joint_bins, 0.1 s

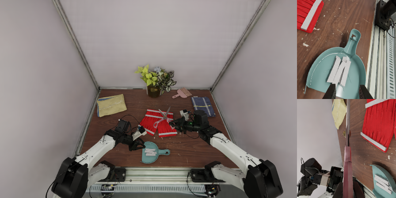R joints 20 67 38 -6 -43 65, 262 -83 193, 33 85 -42, -15 -39 -91, 9. L joints -24 66 33 -34 49 29, 155 99 114, -7 -80 -60, -87 -25 43, 28. Camera -98 64 895, 63 0 -78, 0 -100 0

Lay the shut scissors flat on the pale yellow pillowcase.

124 130 121 149 117 143 0 135 130 128 127 137 122 76
